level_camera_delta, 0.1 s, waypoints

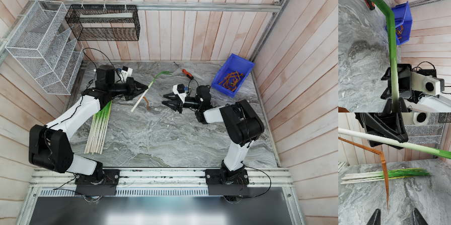R -15 720 470, -99 3 15, 15 3 99, 32. L -106 658 492, 86 37 36, 40 -92 -2, 9. Camera 895, 0 88 48, 100 -1 0

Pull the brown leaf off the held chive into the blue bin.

R492499499501497501501 L502461496514505492498
